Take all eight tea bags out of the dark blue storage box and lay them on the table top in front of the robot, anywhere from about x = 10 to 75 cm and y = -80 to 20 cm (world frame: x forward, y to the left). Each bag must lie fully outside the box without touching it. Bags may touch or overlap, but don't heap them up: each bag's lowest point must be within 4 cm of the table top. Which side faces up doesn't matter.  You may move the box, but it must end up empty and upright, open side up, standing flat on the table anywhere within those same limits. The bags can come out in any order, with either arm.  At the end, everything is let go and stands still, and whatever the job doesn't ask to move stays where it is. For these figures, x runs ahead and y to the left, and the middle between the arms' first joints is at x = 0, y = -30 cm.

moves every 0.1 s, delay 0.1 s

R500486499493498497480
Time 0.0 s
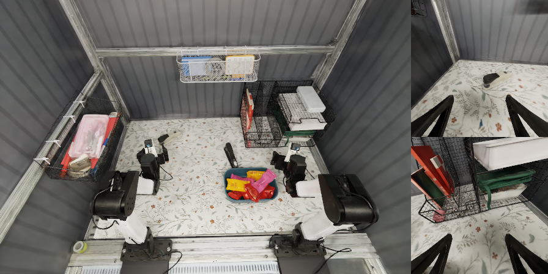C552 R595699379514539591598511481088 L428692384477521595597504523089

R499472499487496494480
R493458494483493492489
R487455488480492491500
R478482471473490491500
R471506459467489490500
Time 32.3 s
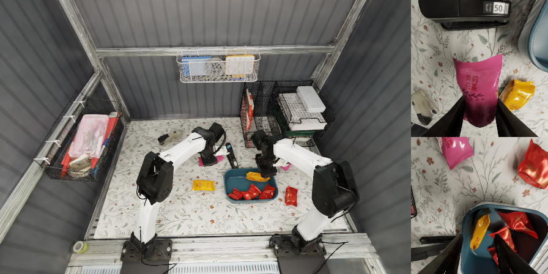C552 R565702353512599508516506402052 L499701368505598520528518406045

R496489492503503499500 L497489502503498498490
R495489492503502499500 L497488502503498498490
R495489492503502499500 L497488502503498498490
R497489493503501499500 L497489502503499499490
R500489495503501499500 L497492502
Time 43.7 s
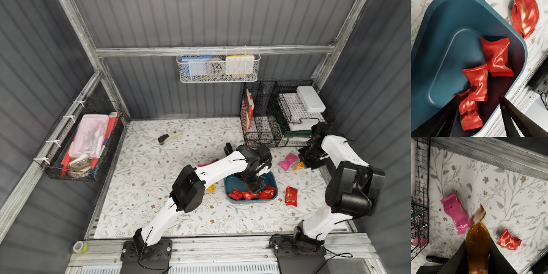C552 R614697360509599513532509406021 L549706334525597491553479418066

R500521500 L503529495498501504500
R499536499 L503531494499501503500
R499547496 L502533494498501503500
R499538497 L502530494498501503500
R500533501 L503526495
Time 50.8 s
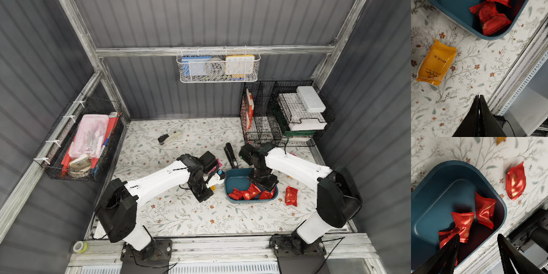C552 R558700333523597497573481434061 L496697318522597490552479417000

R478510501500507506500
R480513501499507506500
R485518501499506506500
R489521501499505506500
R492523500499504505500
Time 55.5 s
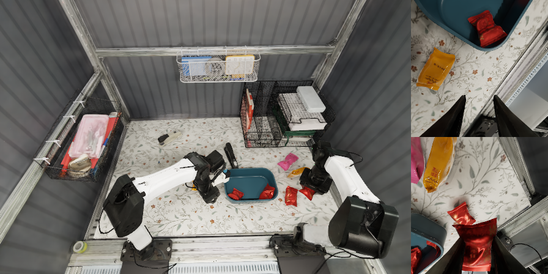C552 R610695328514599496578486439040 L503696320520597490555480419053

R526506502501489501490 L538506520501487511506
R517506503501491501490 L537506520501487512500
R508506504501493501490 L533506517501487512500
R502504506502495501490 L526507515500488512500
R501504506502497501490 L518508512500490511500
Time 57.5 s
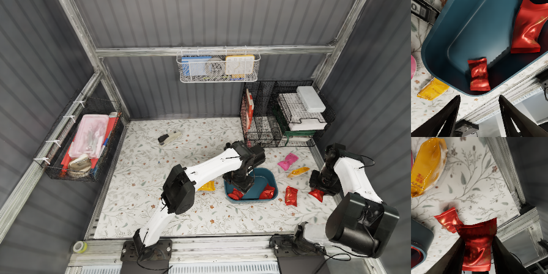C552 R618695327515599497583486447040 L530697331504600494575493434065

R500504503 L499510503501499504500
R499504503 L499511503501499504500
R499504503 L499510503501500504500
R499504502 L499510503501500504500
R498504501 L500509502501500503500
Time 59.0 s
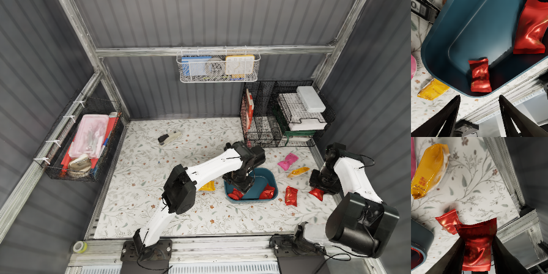C552 R619695328515599498584486447040 L530698331502600494575494434065

R498504500 L500505501
R498504500 L499503501
R498504500
R498504501
R498504501
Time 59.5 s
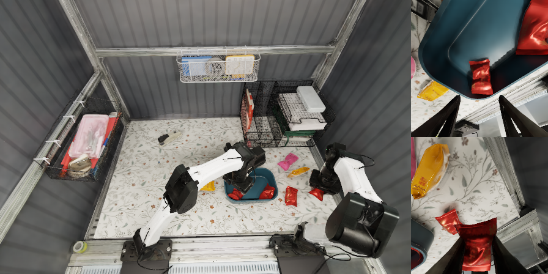C552 R618695328515599498584486447040 L530699331501600494575496434065

R498504500
R498504500
R498504500
R498504500
R498504499
R498503499 L501505498499499501500
R499503499 L502510497499497503500
L502515497498496504500
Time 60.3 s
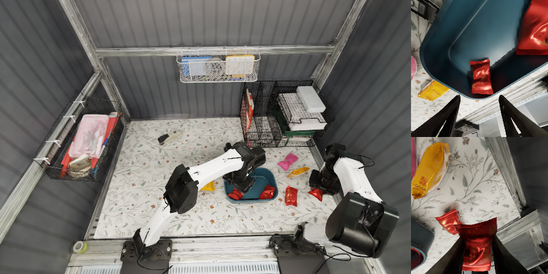C552 R618696328515599498584487447040 L530699331500600494576496435065

L501519497497496505500
L499519498496496506500
L498518499497495506500
L498516499497495505500
L496516498497496505500
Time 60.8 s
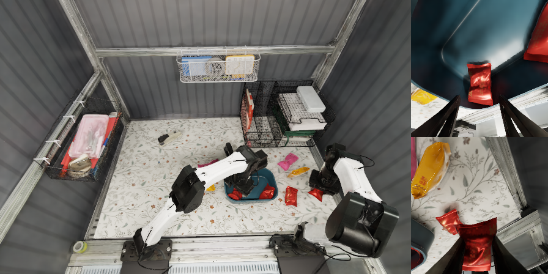C552 R618696328514599498584487448040 L531707331494599491579499439065

R500512500 L497516499498497504500
R500524500 L498517499498498502500
R500536500 L498517499
R501541503 L498518500
R503533508503500499490 L498517500
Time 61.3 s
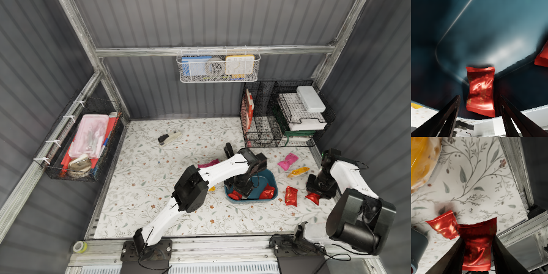C552 R617705326512599495584487448040 L530711330491599489580501441065

R504531510505500498490 L499517500
R505531512505500498490 L499519500
R504528510505500498490 L498522500
R504523509504500498490 L498522500
R504510510505500498519 L499518500499499500460
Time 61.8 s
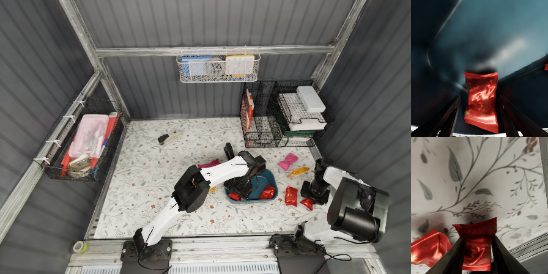C552 R617720325512599495584487448040 L531716330492599490580501441065

R504504509504500498519 L498514500499500501460
R503504508503500498517 L498511500499500501460
R502502505 L497510499499500501462
R501500502 L497510500499500501462
L497510500499500501462
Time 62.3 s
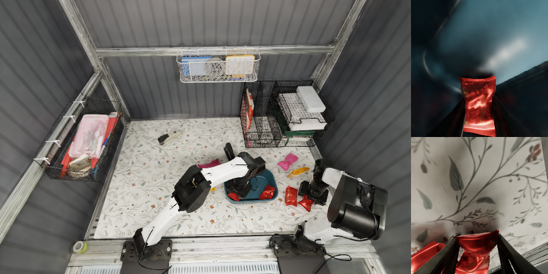C552 R618721327513599498584488447058 L531717330492599490580501441039

R500483501 L497499499
R500466501 L497489499
R494447502501501499507 L496469499499498501490
R488433505502502497507 L495451499499496501490
R474444501501503497500 L484450495499494501490
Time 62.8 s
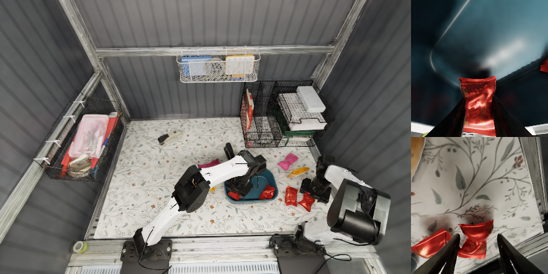C552 R618712329514599499584488447062 L532712331493599490581500441039

R462461495498504497500 L471456489497492503490
R459476490495506498500 L461463485496491504490
R460483491496508497500 L457467485498491502490
R463485497499510495500 L453472488500490499490
R462488500501510494500 L451479489501490498490
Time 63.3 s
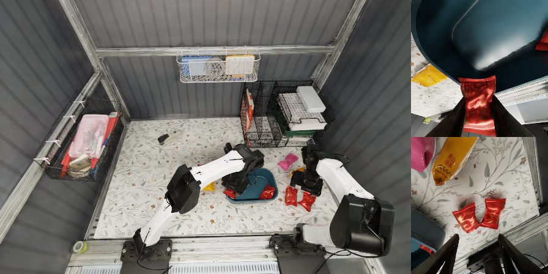C552 R602701330515599498585486450064 L522701327489599487585503447039

R476490500502510495500 L470486496502492496490
R476491501502510495500 L474491497502492495490
R473492502502509495500 L472496496502492495490
R464492504501507495500 L461498491501492496490
R462493505502508495500 L465494494502492495490
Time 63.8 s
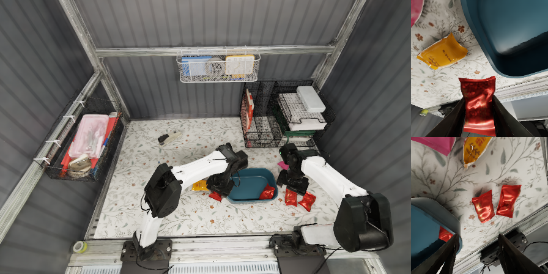C552 R588700330518598497583483446064 L506699323488598485589504455039

R467493504502509495500 L474492497504493494490
R472493503502509495500 L482494498503495495490
R478492502502508495500 L485497497502496496490
R487492502502507495500 L489497498501496496490
R490493501502506495500 L492497499501497496490
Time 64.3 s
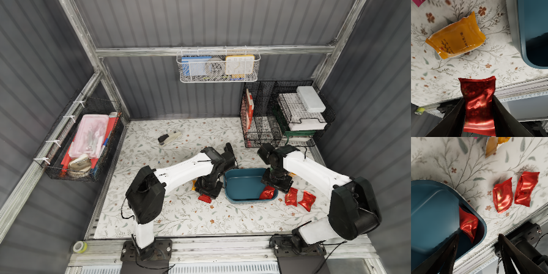C552 R574700332520598497580481443064 L496698321490599486592504461039

R492493501502505495500 L496495500502498496490
R491493501502504496500 L497495500502498497490
R493493502502503496500 L497495499501498497490
R494493502502503496500 L497495499501498497490
R494493502501502496500 L497495499501499497490
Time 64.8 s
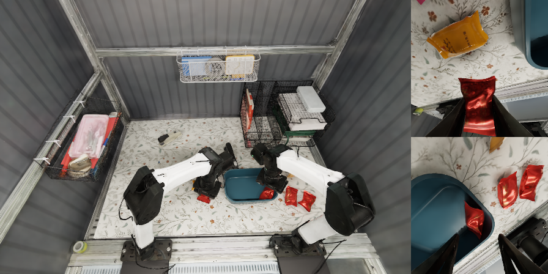C552 R569700333521598497578481440064 L496698321491599487592503462039

R493493501501502496500 L497495499501499497490
R495493501501502496500 L497495499501499497490
R498493500501502496500 L497495498501499497490
R501493500501501497500 L497495498501499497490
R502493500501501497500 L497495499
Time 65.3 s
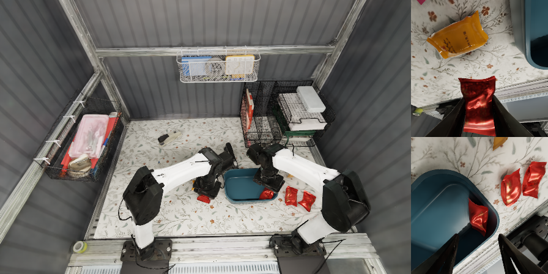C552 R567700333522597496577480439064 L495698321492599487593503462039

R502493501501501497500 L498496500
R502493501501501497500 L497497500
R502493501501501497500 L497497499
R502494501501500497500 L497497499
R502494500501500497500 L497497499
R502495500501500497500 L497497500
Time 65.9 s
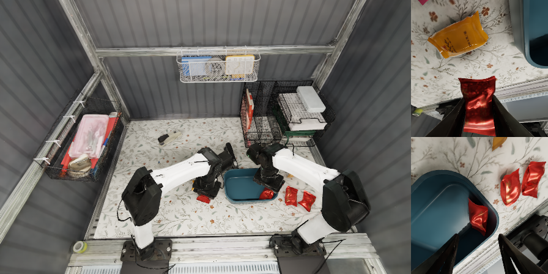C552 R567700333522597496577480439064 L495698321492599487593503462039

R502495500501500497500 L497497500
R502495500501500497500 L498497500
R502495500 L499498499
R502496501 L499498499
R501496501
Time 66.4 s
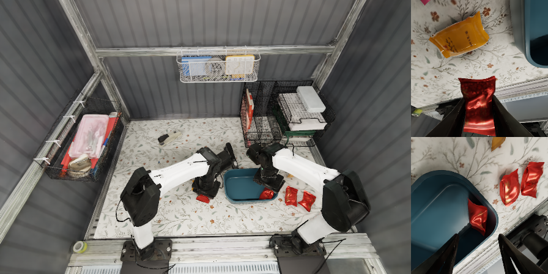C552 R567699333523597496576480439064 L495697321493599488593502463039

R501496501
R501496501
R501496501
R501496501
R502496501
R502498500
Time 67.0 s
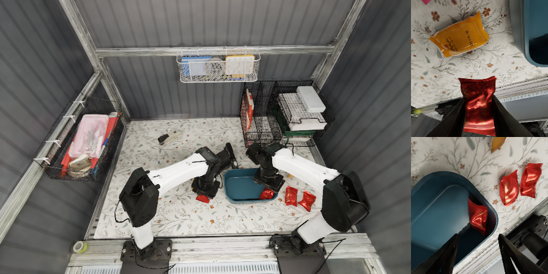C552 R567699333524597497576479439064 L495697321494599488593501463039

R502499499
hold
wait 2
R499505501 L500512500
R498510502 L500523500
R498514502 L500536500
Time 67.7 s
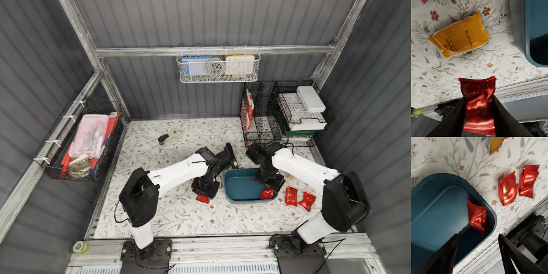C552 R567699333525597497576478439064 L494700320493599487593502463039

R498517502500499500500 L503542503
R499516501 L505535505
R500517500 L506536506
R500518500501498501500 L506539505
R501520499 L504537504
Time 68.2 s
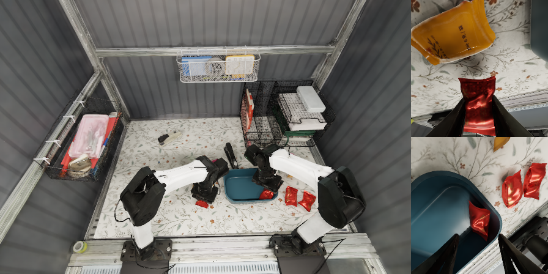C552 R567703334525597497576478439064 L494710320494599488593501464038

R501521500 L504533503
R501521501 L504522504500500500519
R501522501 L503514503499500500519
R502522500 L502510501499501501517
R502521501 L500509500
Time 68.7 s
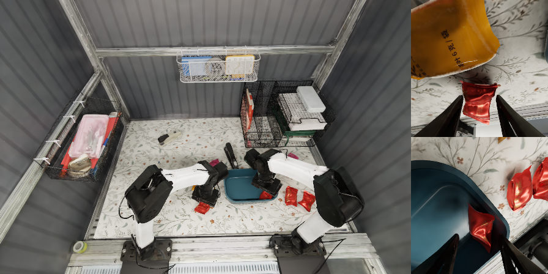C552 R567709333525597497576478439064 L495717321496599489593500464056

R501521501 L500495499498501502500
R501521502 L499480499498501503500
R501520501 L499469499498501503500
R501517501 L501463500
R502514501 L499464498
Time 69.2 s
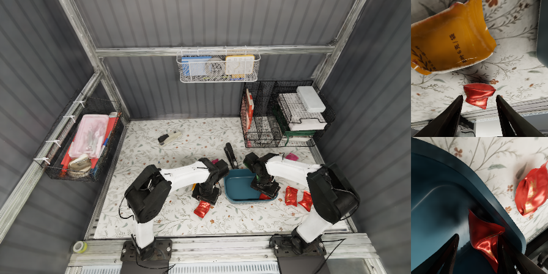C552 R567715333525597497576479439064 L495713321495599488593500464056

R502512500 L497469496
R503510499 L496478495
R503508498 L497482495
R503506498 L498484496
R503505498 L500483498
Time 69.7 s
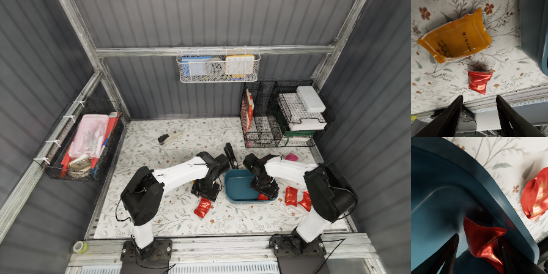C552 R567718334525597499577480439064 L495704321494599487593501464056

R504505498 L501483499
R503505498 L501484499
R503505498 L501484499
R503505497 L501485499
R504505498 L501487499
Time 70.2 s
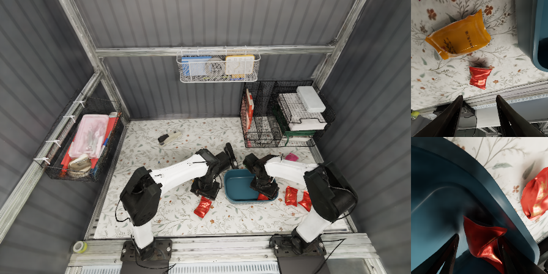C552 R567718334525597499577480439064 L494699321494599487593501464056

R504505498 L501490498
R503505498 L501493498
R503505497 L502493499
R503505497 L502494500
R504505498 L502494500
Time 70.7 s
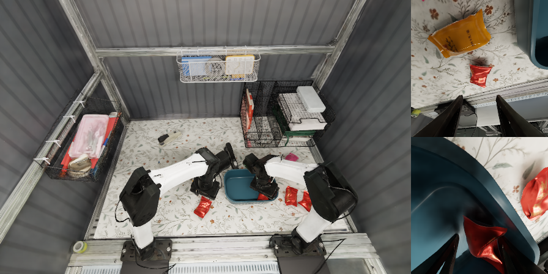C552 R567718334525597499577480439064 L494699321493599487593501464056

R504505498 L502494500
R503505498 L502494500
R503505497 L502494500
R503505497 L502494500
R504505498 L502494500
R504505498 L502495500
R503505498 L501497500
R503505497
R503505497
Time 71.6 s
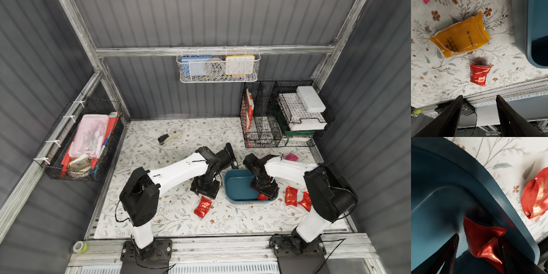C552 R567718334525597499577480439064 L494697321494599487593501464056

R503505498
R503505497
R503505498
R504505498
R504505498
R503505498
R503505497
R503505497
R504505498
R504505498
R503505498
R503505497499498499460
R503505497499498499460
R503505498499498499460
R503505497499498500464
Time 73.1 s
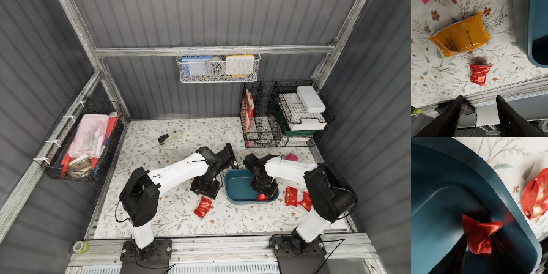C552 R567718334525597499577480439036 L495697321494599487593501463056

R503505497498499500464
R503505497499499500464
R503494497
R503483497
R503461497
R502442498
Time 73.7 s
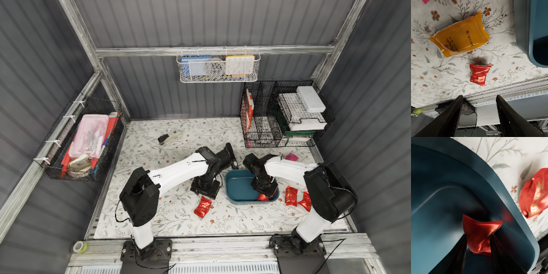C552 R567716334526597498577478440035 L495697321494599487593501463056

R503433498
R506436492497499499481
R509460488495498498483
R509480487495499497500
R509493487496499498500
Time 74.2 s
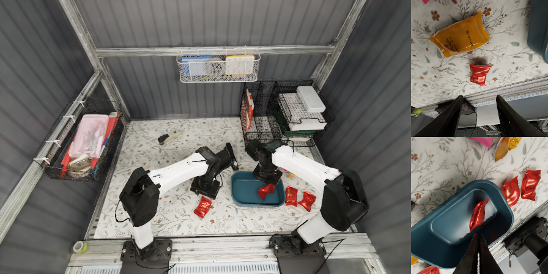C552 R566695336524597500577481439000 L495697321494599487593501463056

R506496492
R503496496
R502497497
R502497497
R502497498
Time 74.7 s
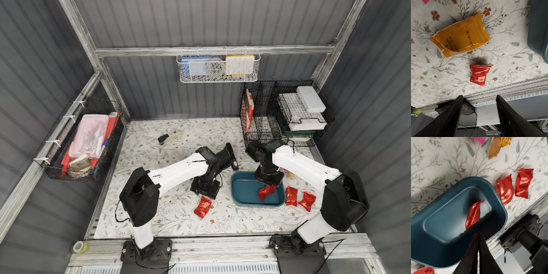C552 R567695334526597497577478440000 L495697321494599487593501464056

R502497498
R502497498
R502497498
R502497498
R502497498
R502499497
R502501497
R502502497
R501502498
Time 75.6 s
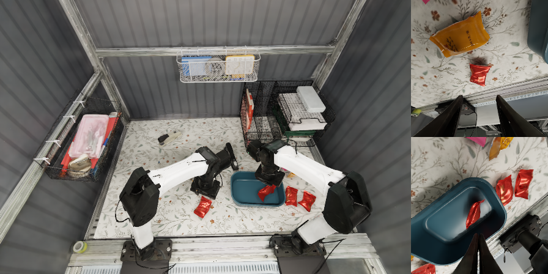C552 R567693334525597499577479440000 L495697321494599487593501464056

R501502498
R501502498
R501502498
R501502499
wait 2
R501507499502507500540
R503512500504514500540
R503517501507520500540
R502517505510524500527
R501517508512526500519
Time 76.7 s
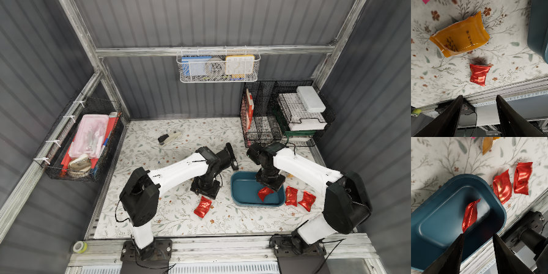C552 R568697332526596497571478433053 L495697321494599487593501464056

R501517509513527501506
R500521509511523501500
R500525509510519501500
R499529509508512501500
R498533509506508501500
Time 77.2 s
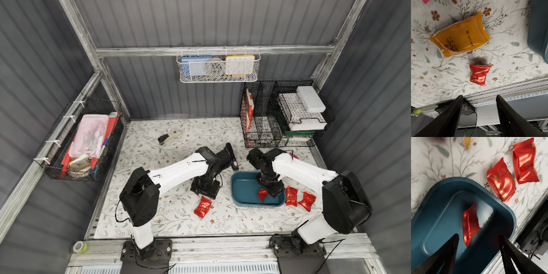C552 R569705331527596499552485416065 L495697321494599487593501464056

R498536509504505501500
R498538509503504500500
R498535509503503500500
R497530509503503501500
R497520509503503501500
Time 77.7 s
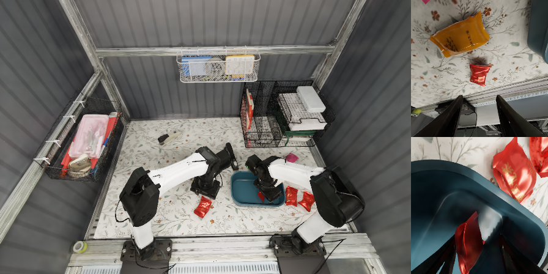C552 R569717332527596500549486414065 L495697321494599487593501464056

R498512508503503501500
R499508506502503500477
R501507503501502499477
R502507502500502499487
R502507501
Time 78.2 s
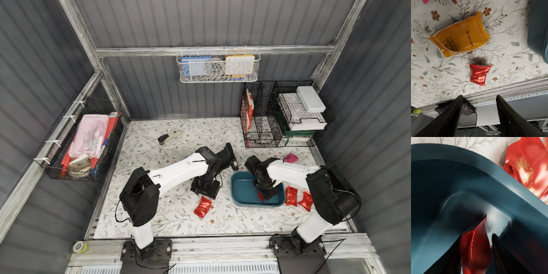C552 R568719333525597503549490414042 L495697321494599487593501464056

R502506501
R502506501
R502506500500502499460
R502506500500502499460
R502507500500502499476
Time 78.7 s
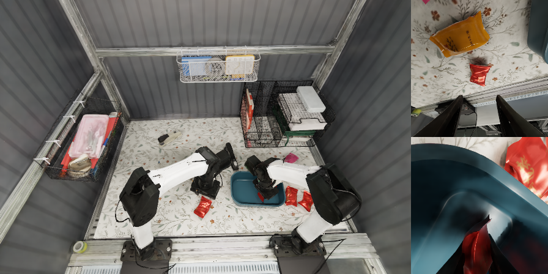C552 R568719333525597503549490413024 L495697321494599487593501464056

R502506501500502499476
R502506501500502499476
R502491501
R502476501
R501454502
R500436504
R501434501
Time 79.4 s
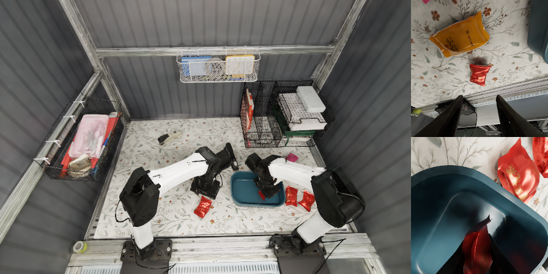C552 R568712334525597503549490413024 L495697321494599487593501464056

R505441495498502497490
R508465490495502496490
R508483491495502496490
R506495493496502497490
R503497497499502498490
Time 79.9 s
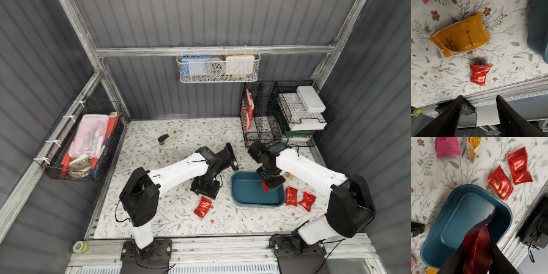C552 R568695334525597503549490413024 L495697321494599487593501464056

R501498500
R500498502
R500498503
R501498503
R500498503
R500498503
R500498502
R500498502
R500498502
R501498503
R501498503
R501498503
R500498502
R500498502
R500498502
R500498502
R500498502
R499498502
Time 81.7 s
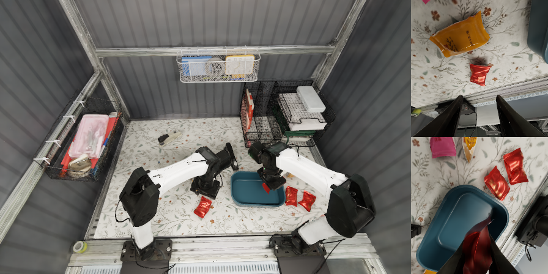C552 R569695333526596502548488413024 L495697321494599487593501464056

R499498502
R499498502
R499499502
R500499502
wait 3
R499500516
R499500531
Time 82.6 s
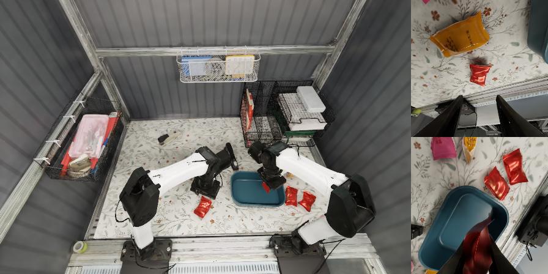C552 R569694334526596502547489412023 L495697321494599487593501464056

R499502533
R500506535498500500490
R499507537499501501490
R498506544500502501490
R498509546501503502490
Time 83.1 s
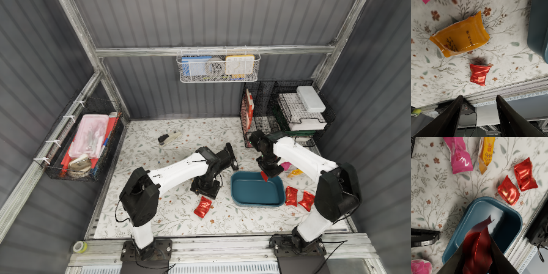C552 R569693348526597503543491410023 L495697321494599487593501464056

R497511545501504502490
R498513545501504502490
R497522542501504503490
R497531538500505503490
R497537533500505503490
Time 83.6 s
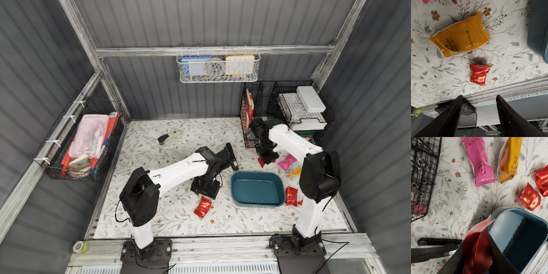C552 R570696366525597504535494407023 L495697321494599487593501464056

R495544525501505504490
R494548517502506505490
R494550511503507505490
R495554506502507505490
R495556505502507505490
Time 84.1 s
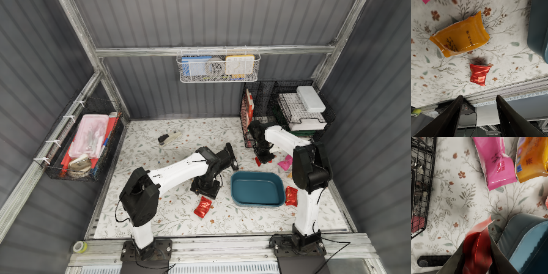C552 R570708372524597504530497405023 L495697321494599487593501464056

R496542504501505504535
R496528504501504504535
R496517504501502503527
R497514501500502503500
R498514498
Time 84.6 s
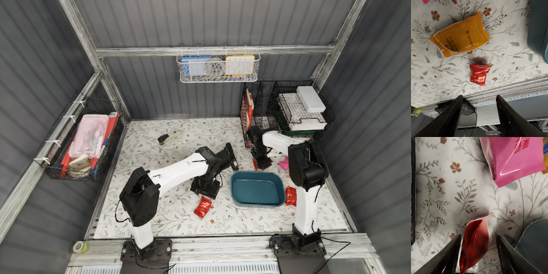C552 R569717374522597506525501403057 L495697321494599487593501464056

R498514497498501502500
R499499496497501502500
R499484495497500502500
R499464496497500502500
R498448498
